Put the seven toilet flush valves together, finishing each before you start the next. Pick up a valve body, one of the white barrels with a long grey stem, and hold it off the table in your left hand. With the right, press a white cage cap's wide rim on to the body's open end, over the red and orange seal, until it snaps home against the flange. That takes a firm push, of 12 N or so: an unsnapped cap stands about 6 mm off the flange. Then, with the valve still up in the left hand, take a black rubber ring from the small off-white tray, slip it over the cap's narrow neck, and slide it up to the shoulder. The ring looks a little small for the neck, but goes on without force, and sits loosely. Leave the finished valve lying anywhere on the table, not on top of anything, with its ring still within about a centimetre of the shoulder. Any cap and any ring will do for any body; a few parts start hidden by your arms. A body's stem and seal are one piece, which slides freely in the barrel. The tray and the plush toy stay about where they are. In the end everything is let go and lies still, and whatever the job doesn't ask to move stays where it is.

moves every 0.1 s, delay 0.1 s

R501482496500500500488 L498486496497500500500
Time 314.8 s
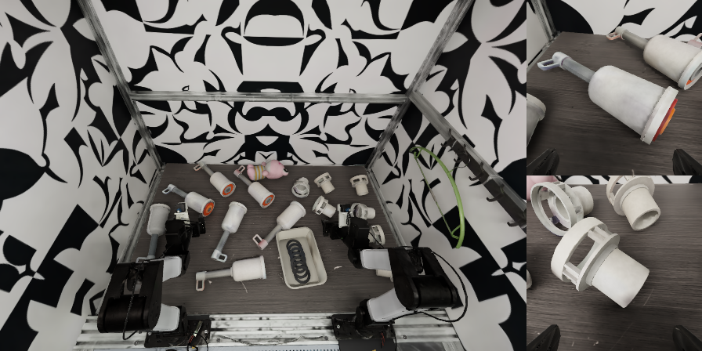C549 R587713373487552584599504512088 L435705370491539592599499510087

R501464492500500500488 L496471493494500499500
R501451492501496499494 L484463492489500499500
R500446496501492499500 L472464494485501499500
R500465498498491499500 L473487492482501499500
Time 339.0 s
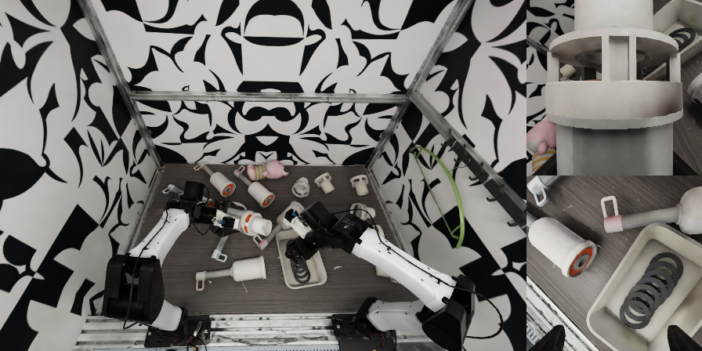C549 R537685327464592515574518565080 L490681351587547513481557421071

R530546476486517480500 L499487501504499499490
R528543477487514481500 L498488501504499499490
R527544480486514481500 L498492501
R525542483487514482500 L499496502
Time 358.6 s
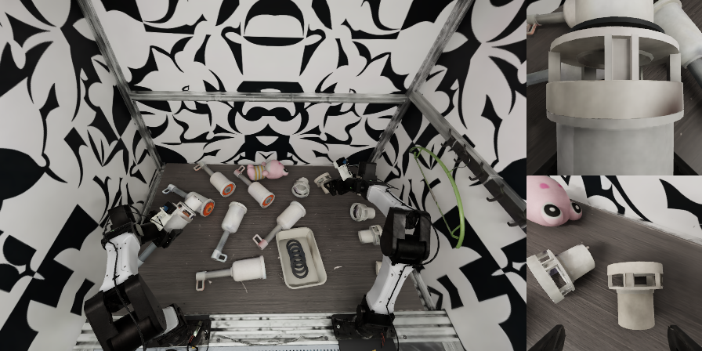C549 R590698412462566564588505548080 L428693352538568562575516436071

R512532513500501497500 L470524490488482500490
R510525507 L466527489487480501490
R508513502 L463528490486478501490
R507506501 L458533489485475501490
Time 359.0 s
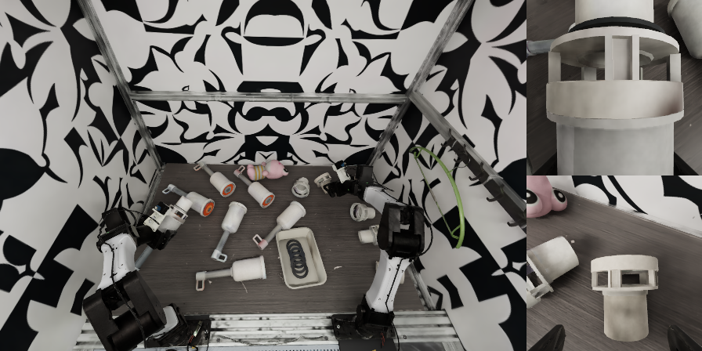C549 R591705416464567565588503547080 L420696350529573561585509448071

R506507500 L455536488484473502490
R506508499 L461538489485473502490
R506508498 L467538490486475503490
R505508498 L474536491488478503490
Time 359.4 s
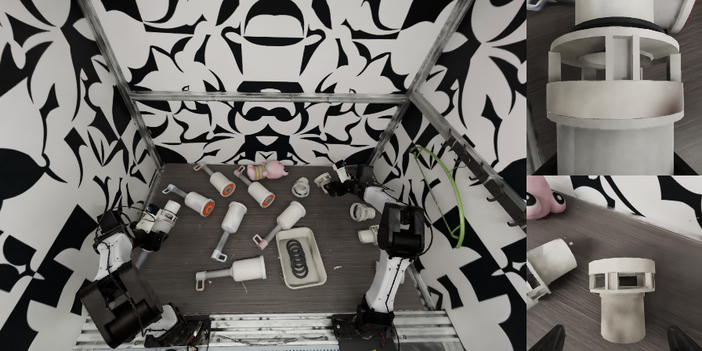C549 R592705416464566566588502547080 L410704349517581556594503467071

R503508498 L480533492491484503490
R500507498 L485529493493488503490
R499505498 L489525494495492503490
R499502498 L491523495496494503490
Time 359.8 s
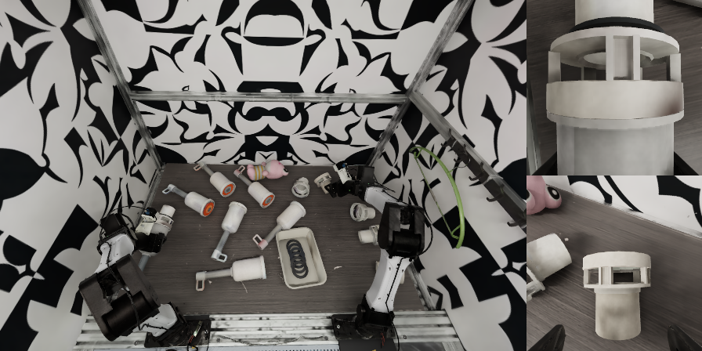C549 R593706416465567565589501547080 L406712348511585552598501479071

R499501499 L492521495496495503490
R499501499 L493520495496496503490
R499501499 L494520494496496504490
R499501499 L494520494497496503490
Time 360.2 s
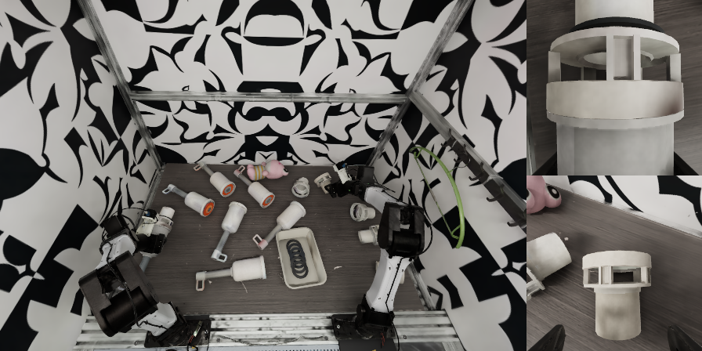C549 R593706416465567565588501547080 L405715348509585552598501481071

L495518493497497503490
L494515494497497503490
L495512495497497503490
L495511495496497503490
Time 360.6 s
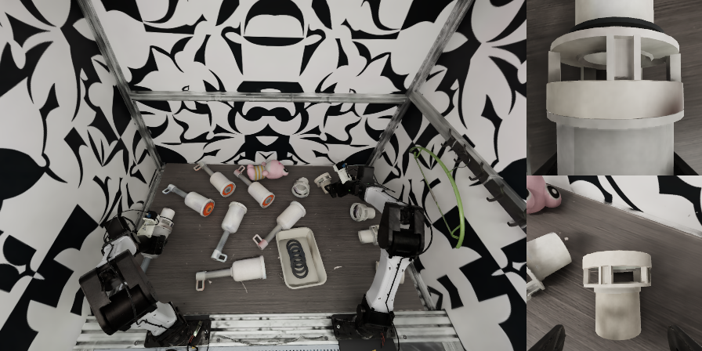C549 R593706416465567565588501547080 L405717348509585552598501482071

L496512494496497503490
L496512493496497503490
L496511493496497502490
L497507496497498501490
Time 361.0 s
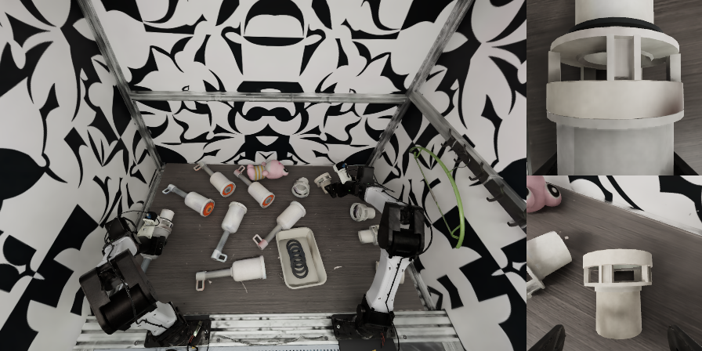C549 R593707416465568565588502547080 L405718347507586551599502483071

L497502499
L498502499
L498502499
L499502499
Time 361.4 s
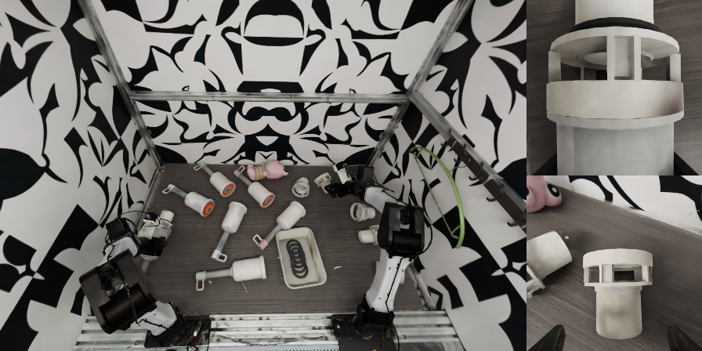C549 R593707416464568565588502547080 L404719346506586550599502484071

L499502499
L499502499
L499502499
hold
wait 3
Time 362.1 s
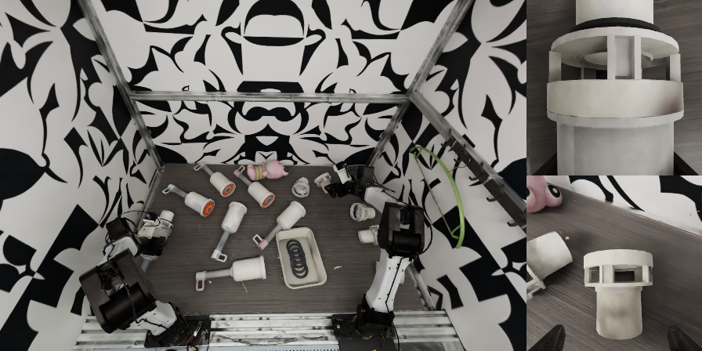C549 R593707416464567565588502547080 L404719347506586550599502485071

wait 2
L500501499500500500514
L501501499500500500512
L501500499500500500510
L503497499
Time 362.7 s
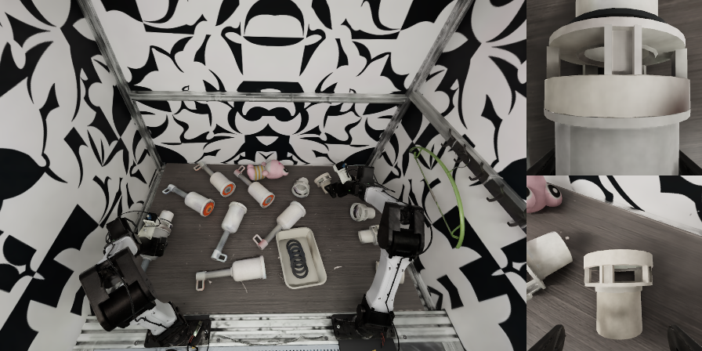C549 R593707416464567565588502547080 L403720346505587549599503485082

L503497500
L503497500
R499508503 L502482496
R499516506500499500500 L502467492
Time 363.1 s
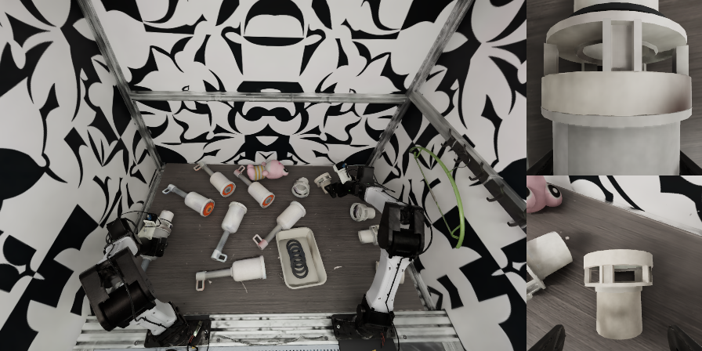C549 R593707416464568565588502547080 L404721346505587548599503485082

R499518508 L502461491
R497521511 L504454497501496499500
R495520513503499499500 L509454500500492497500
R495512513504499499500 L510464499498491496500
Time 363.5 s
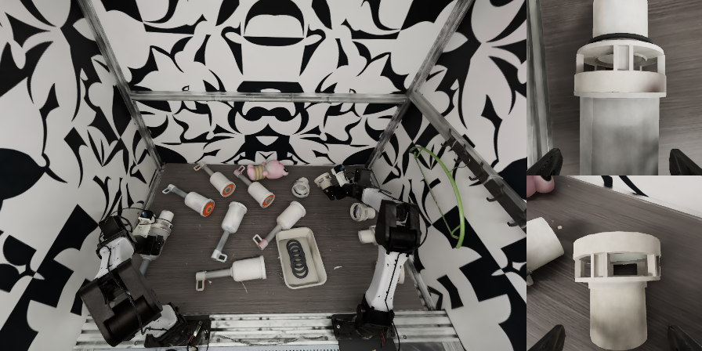C549 R593715417464570562588504547080 L403710344502586550599505487082

R496510512504499499500 L517470508497485496500
R494508512504499499500 L521476516495480495500
R494504512505500499500 L519481516496482496500
R494501508504500499500 L515481520497478497500
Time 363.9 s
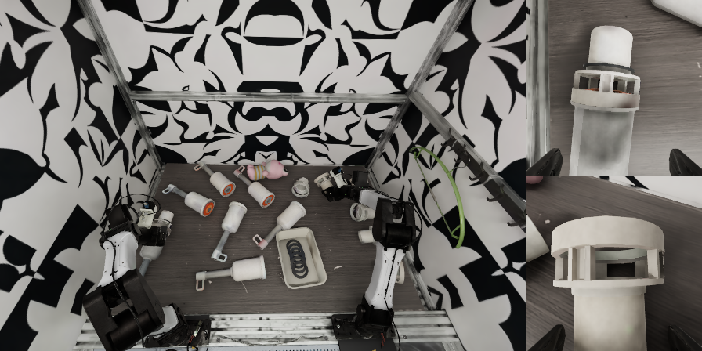C549 R593720419464569562588504547080 L410701348500587549600502495082

R495498506503500499500 L513483522497474497500
R496497505503500499500 L510486520497476498500
R497497504 L514489525497476498500
R496497504 L513493525496473498500
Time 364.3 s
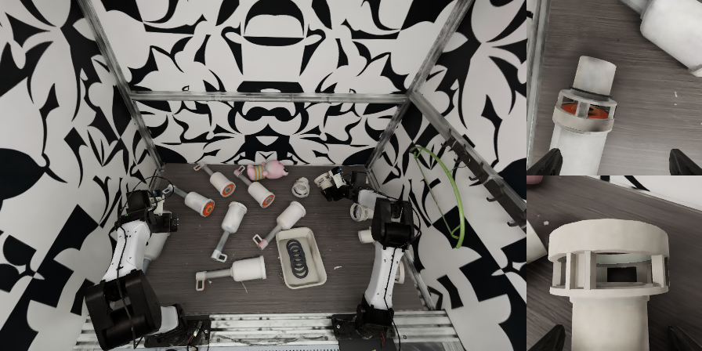C549 R593720420464568563588503548080 L417696356495588547599500511082

R497498503 L509494521496476498500
R498500501 L513494524497475498500
L513494525497473499500
R502502499 L510495522497476500500
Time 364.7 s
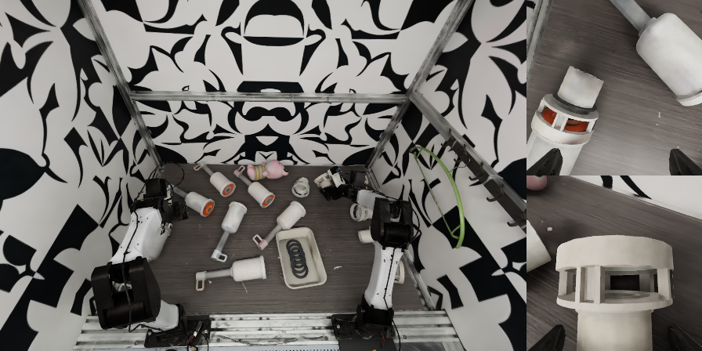C549 R591719421463567565588501548080 L423695364488590542595499530082

R502502499 L513497525497476499500
R501502498 L514499524496474499500
R501502498 L509498521497477500500
R501502498 L513501522497476500500
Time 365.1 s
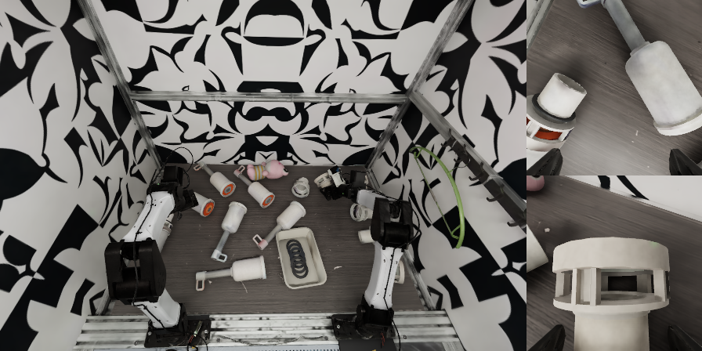C549 R592719421464567565588501548080 L429694374483591537588498548082

R500502498 L514503522496475500500
R500502498 L510503520496478500500
R500502498 L509507518496478501500
R500502498 L508510512495479501500
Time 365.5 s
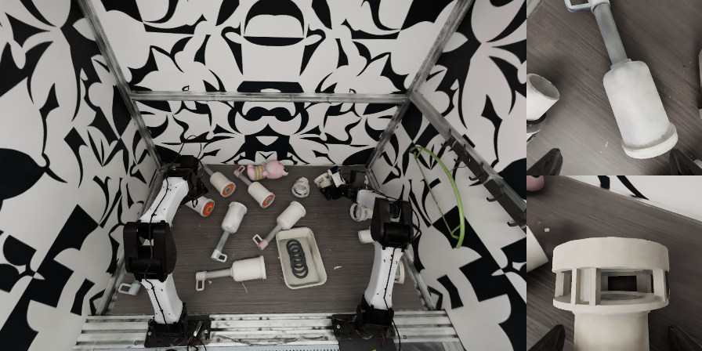C549 R592719421464567565588501547080 L435695383479592532578497563082

R500502498 L508509515495480501500
R500501499 L504508510496483502500
R500501499 L501511504495485502500
L499512500495487503500
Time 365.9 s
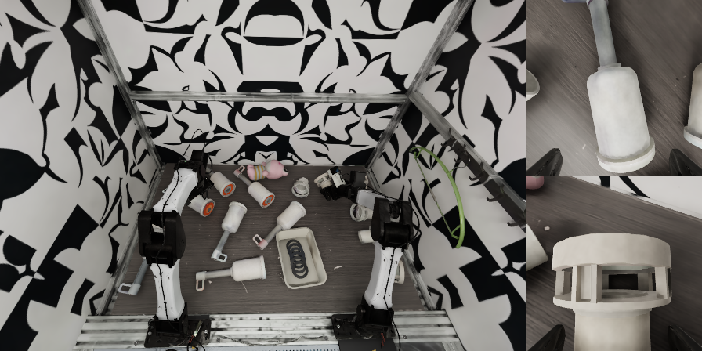C549 R592720421464567565588501547080 L439697390476593526567497574082

L498512501496489503500
L498512501496491503500
L498510501497492503500
L498509502497492503500
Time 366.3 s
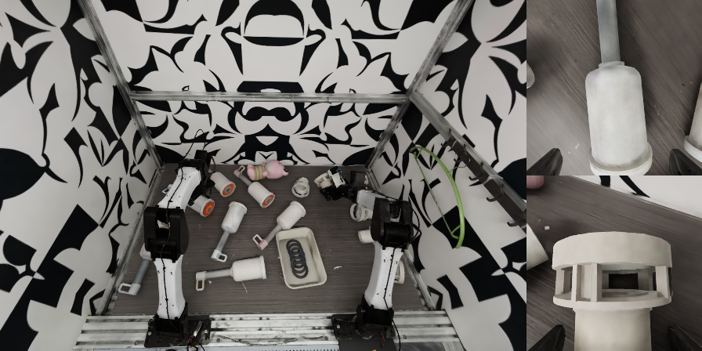C549 R592720421464567565588501547080 L439701391474594522560498580082

L498509502497493503500
L498509502497493503500
L498508499497495504500
L498505498497496504500
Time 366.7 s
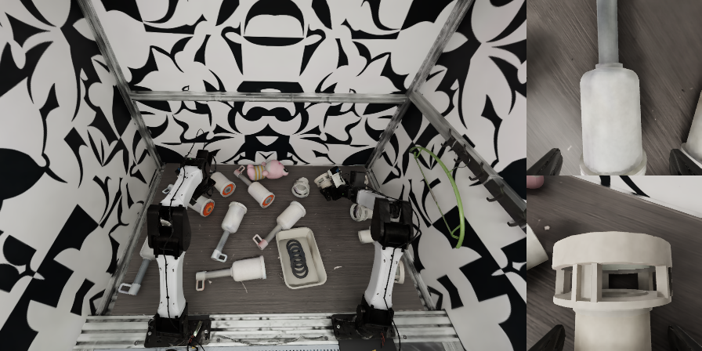C549 R592720421464567565588501547080 L439703393474594520556498583082

L497503497497497504500
L497503497497498504500
L496504497497498504500
L497504497497498504500
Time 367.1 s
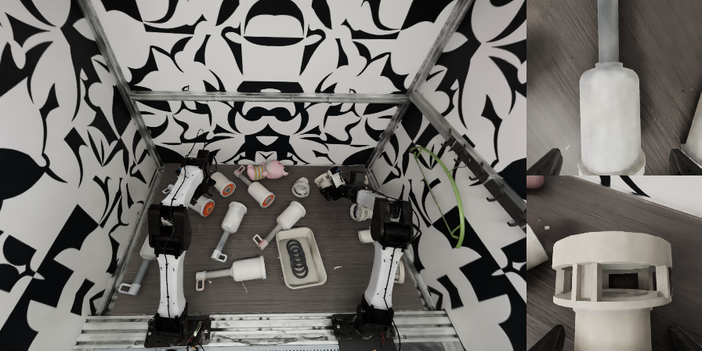C549 R592720421464567565588501547080 L440703393474594520555498583082

L497504498498498503500
L498502498
hold
hold
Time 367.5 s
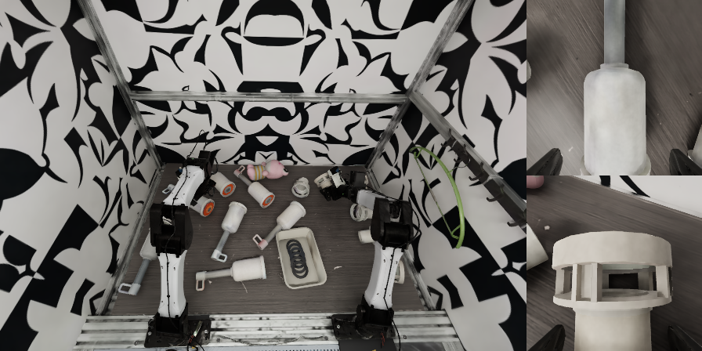C549 R592720421464567565588501547080 L439704392471594517554501584082

hold
hold
hold
L499512502501500502506
L497522504502500503506
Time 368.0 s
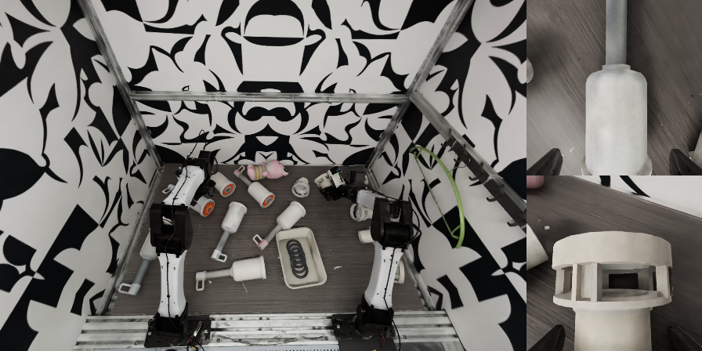C549 R592720421464567565588501547080 L439704392470594517553502584083

L497523503502500503500
L496522505
L496518508503500501500
L496518508
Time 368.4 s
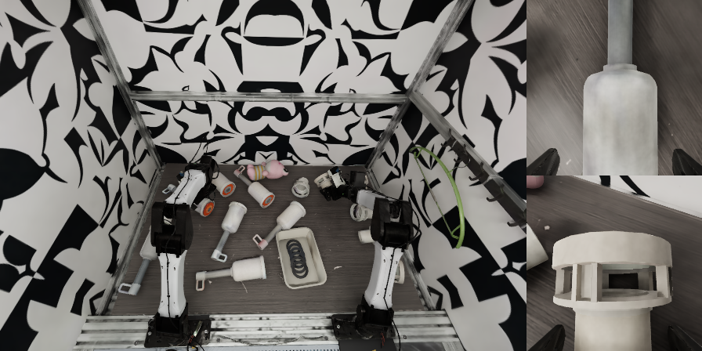C549 R592720421464567565588501547080 L438710392468593517553503585087

L496520506
L497518504
L496516502
L495514502
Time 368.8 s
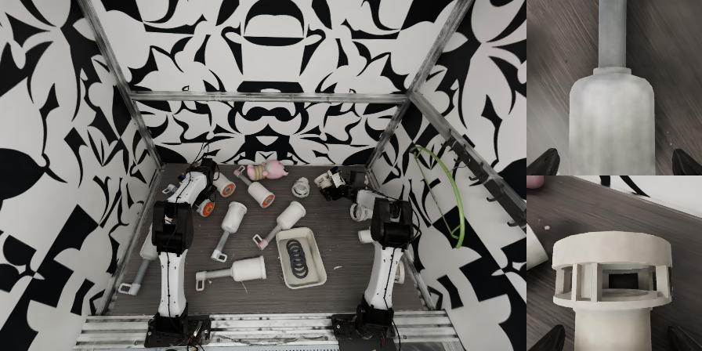C549 R592720421464567565588501547080 L438714394468593519553501585087

L495515501
L494516501
L493517501
L494513501
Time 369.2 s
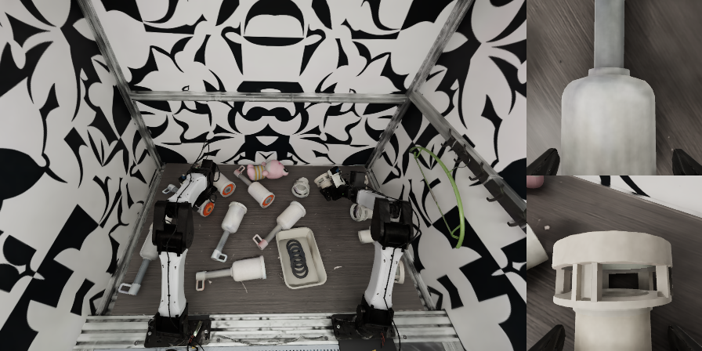C549 R592720421464567565588501547080 L438716394468593519553501585087

L495510500
L496507499
L496507499
L496507498
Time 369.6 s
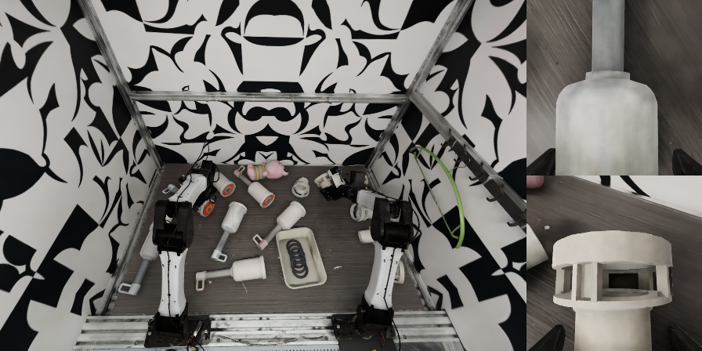C549 R592720421464567565588501547080 L437718395468593520553501585087

L496507498
L496506498
L497503500
L499502500
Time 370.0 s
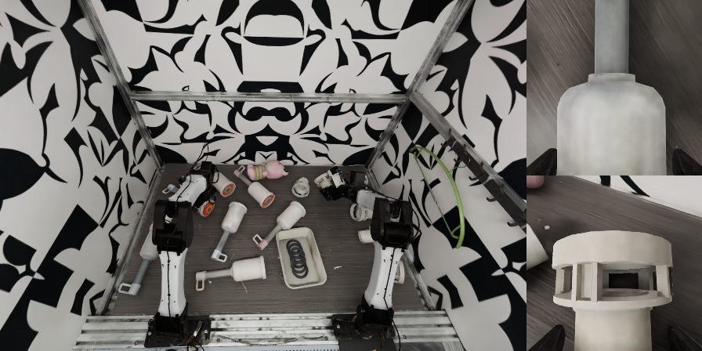C549 R592720421464567565588501547080 L436719394467593519553502585087

hold
hold
hold
hold
L501500500500500500471
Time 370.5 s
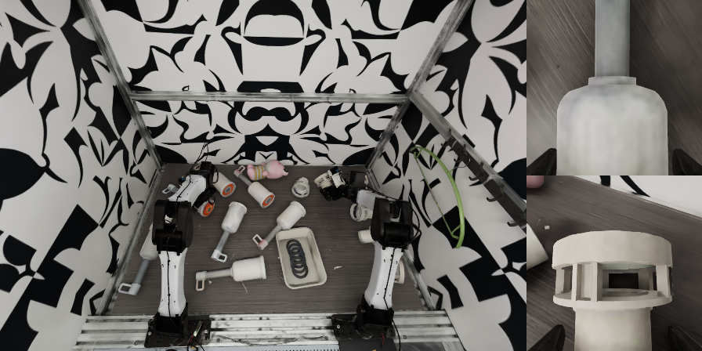C549 R592720421464567565588501547080 L436719394467593519554502584087

L501500500500500500471
L501500500500500500483
L501500500500500500487
L501500500500500500487
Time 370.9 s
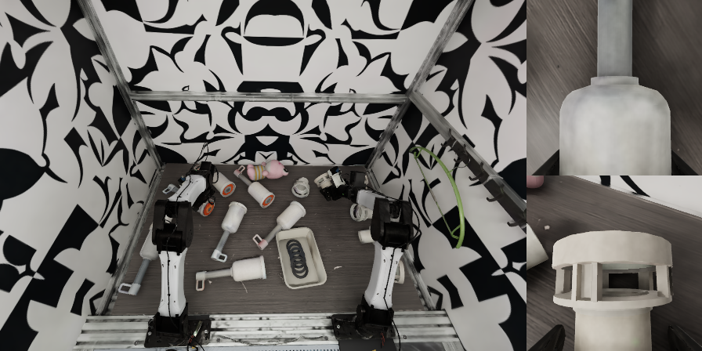C549 R592720421464567565588501547080 L436719394467593519554502584071

L501500500500500500487
L501488500501498499490
L501477499502495499490
L503474496505489497490
L505473495509483495490
L507476492512478495490
L508475489514476494490
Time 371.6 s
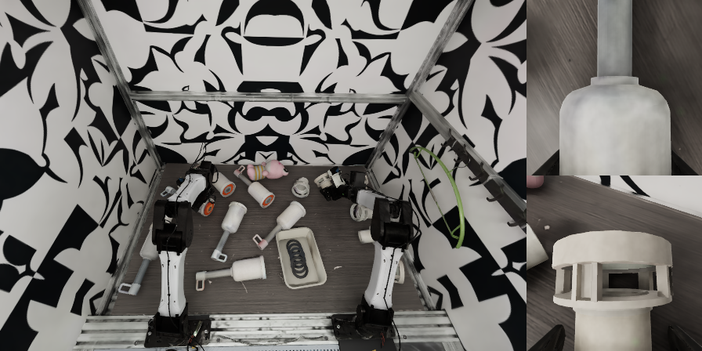C549 R592720421464567565588501547080 L436719392467593516545501589071

L509476490516475494490
L509477493518474494490
L506483500516480495490
L503486504514486497490
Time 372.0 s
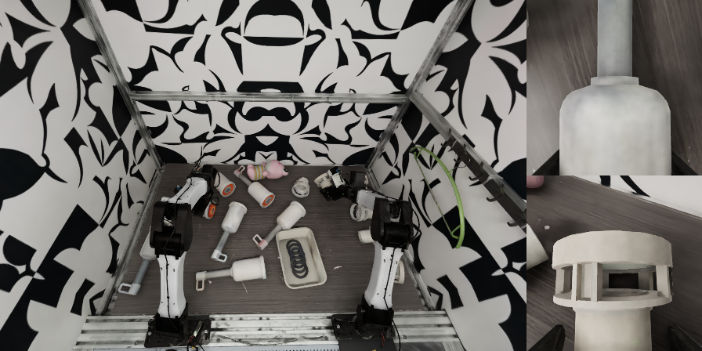C549 R592720421464567565588501547080 L438719387467593515524493597071

L502489506511491498490
L502492505509494498490
L502492505507496498490
L503495505506498497490
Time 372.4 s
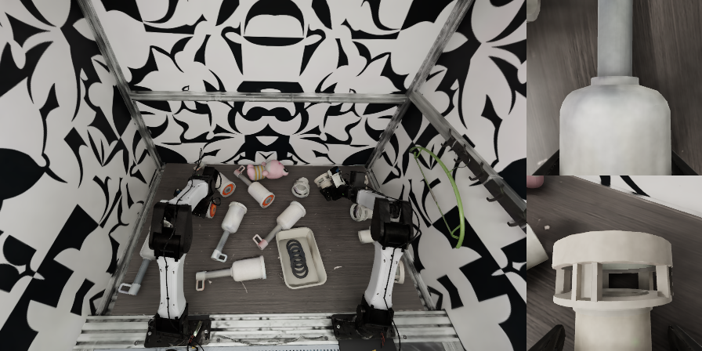C549 R592720421464567565588501547080 L438719387465592519516486598071

L503498504505499497490
L503501503504499497490
L503501503503499497490
L503500503503499497490
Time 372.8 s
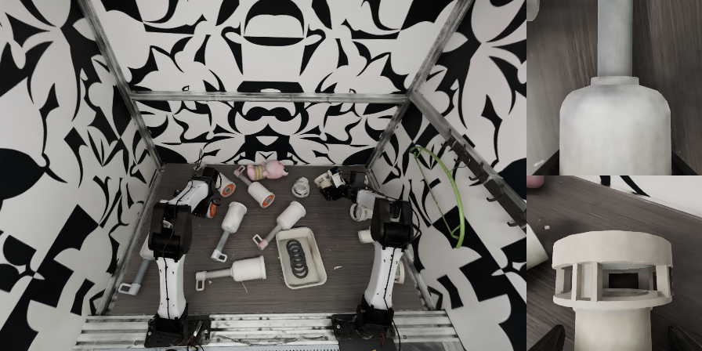C549 R592720421464567565588501547080 L438719388465591520515484598071

L504500503503499497490
L503500503503499497490
L504500503503499497490
L504500503503499497490
L503500503502499497490
L503500503502500497490
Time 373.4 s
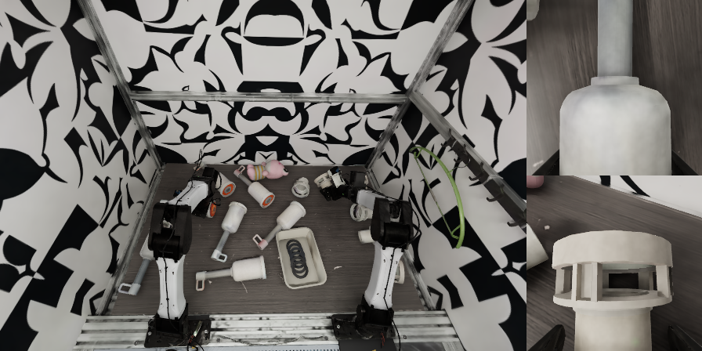C549 R592720421464567565588501547080 L438719388465591521515483597071

L503500502502500497490
L503500501
L503500501
L502500501
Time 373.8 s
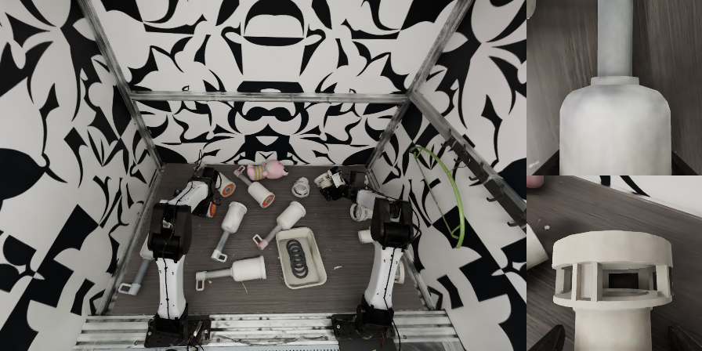C549 R592720421464567565588501547080 L438719388465591522514482597071

L502500501
L502500500
L502500500
L502500500
L502500500
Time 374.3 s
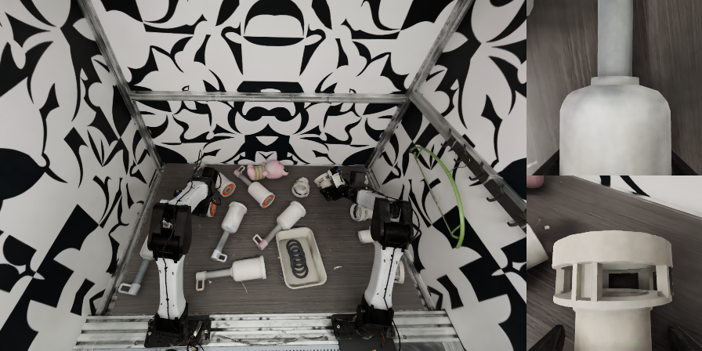C549 R592720421464567565588501547080 L438719389466591523514481597071

L502500500
L502500500
L502500500
L502500500
L502500500499501500514
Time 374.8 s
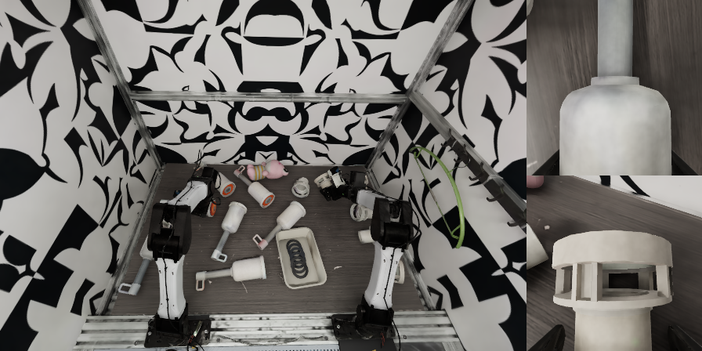C549 R592720421464567565588501547080 L438719389466591523514481597071

L502500500499501500512
L500500499499500501510
L494498499499499504500
L493498499500499505500
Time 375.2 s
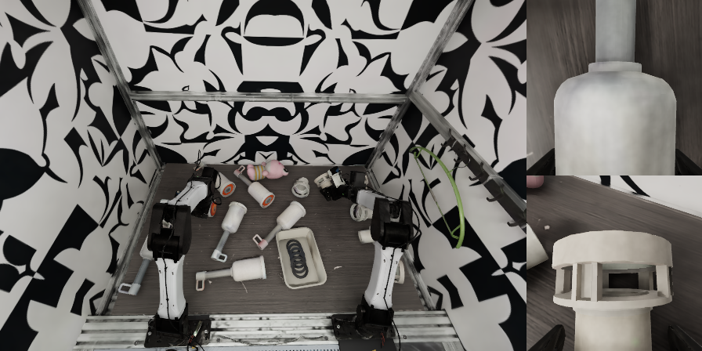C549 R592720421464567565588501547080 L441720389472593523514480597082

L493497499500499505500
L497477496500499505500
L501457494500499504500
L506435493500499503500
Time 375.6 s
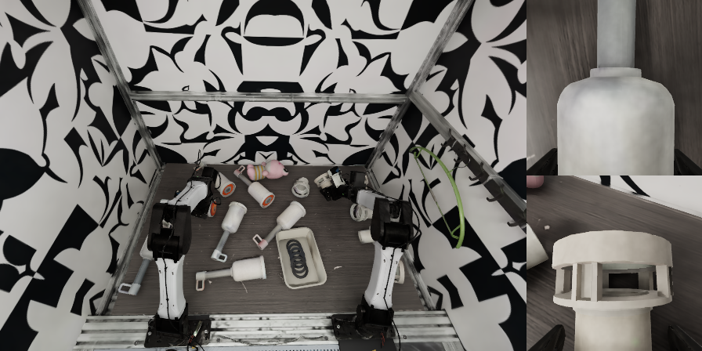C549 R592720421464567565588501547080 L440719388469593522514482597082

L510419491
L506431490503507503500
L501451486502514504500
L496472486501521506500
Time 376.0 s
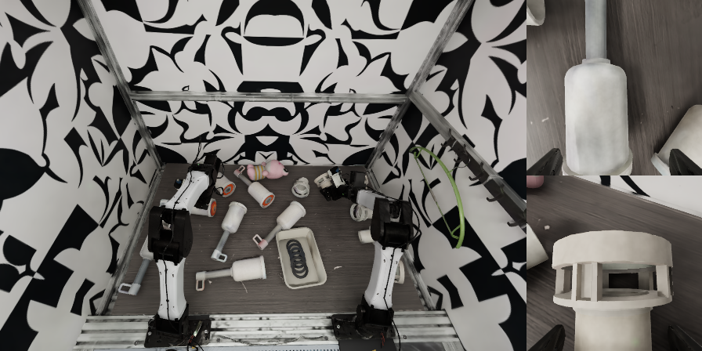C549 R592720421464567565588501547080 L444701389469592526517479596082

L494485491501525507500
L494488497503527507500
L494484504506528506500
L495479508508529505500
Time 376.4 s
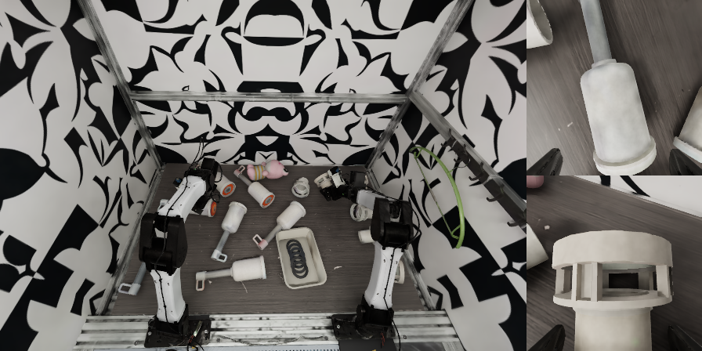C549 R592720421464567565588501547080 L443700384470591528540485591082

L496478509509530504500
L497480509509531503500
L498481509509531503500
L499482510509531503500
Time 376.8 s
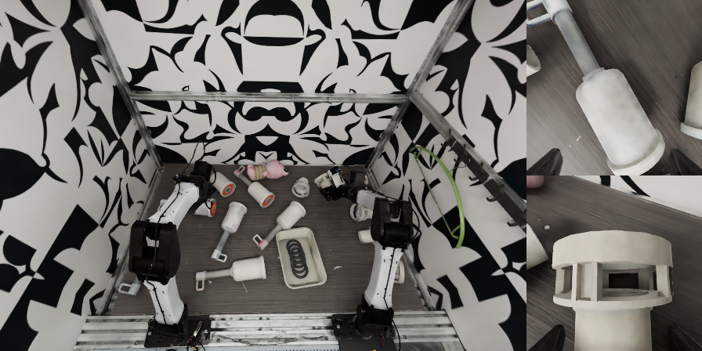C549 R592720421464567565588501547080 L441698383475589538563485576082

L500481510510532504500
L500481510510532504500
L500481509510532504500
L500480510511532504500
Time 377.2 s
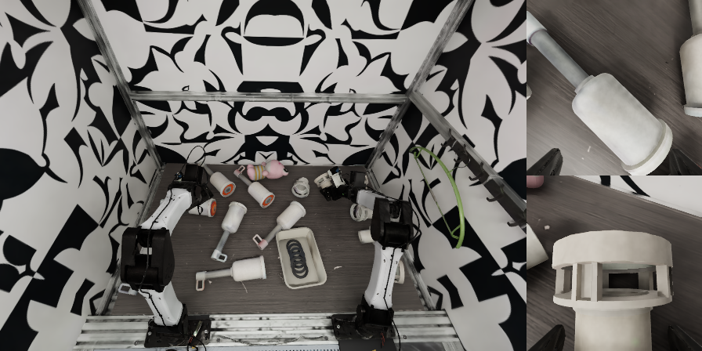C549 R592720421464567565588501547080 L440699383484588545582486556082

L501481509511532504500
L501481509511532504500
L502481509511533503500
L502481509511533503500
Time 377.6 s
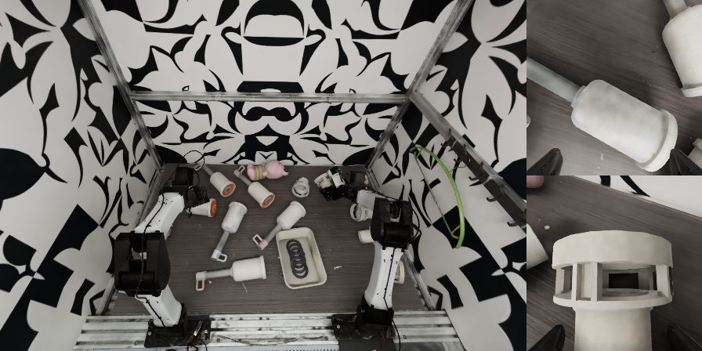C549 R592720421464567565588501547080 L438699383495587550594488531082

L502482508511533504500
L503482507511533504500
L504483506511533504500
L504484506511533504500
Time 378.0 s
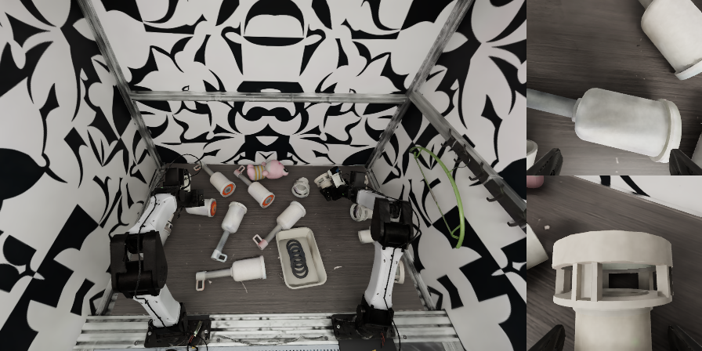C549 R592720421464567565588501547080 L437699384507585552599490504082

L504486506511533504500
L504488506510534503500
L505490506509534503500
L505492507509534503500
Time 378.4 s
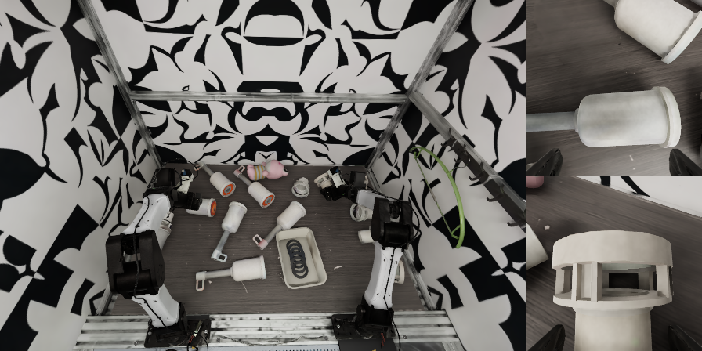C549 R592720421464567565588501547080 L436698383518583552597494475082

L506493506509533503500
L507493505508533503500
L507493504508533503500
L507493504508533502500
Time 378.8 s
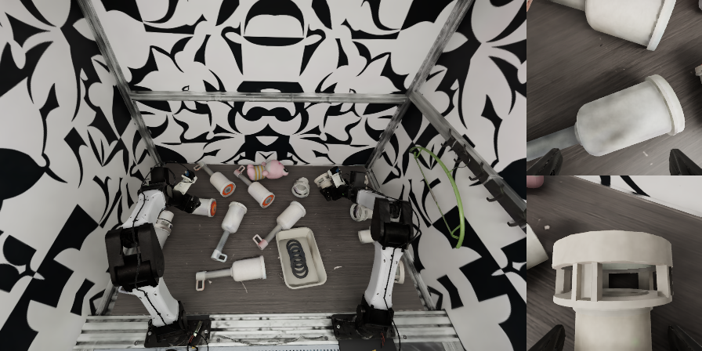C549 R592720421464567565588501547080 L435699384529583548586499449082

L507494502508533502500
L507495501507533502500
L508496500507533501500
L508496499507533501500
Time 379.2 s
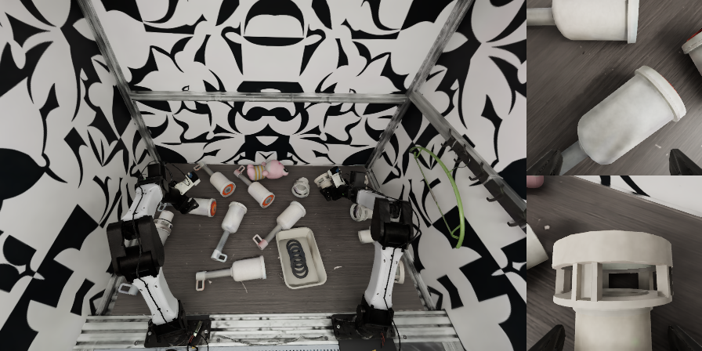C549 R592720421464567565588501547080 L435700385538583540567505426082

L508496498507532501500
L508496497506532500500
L509496497506532500500
L509497496505531500500
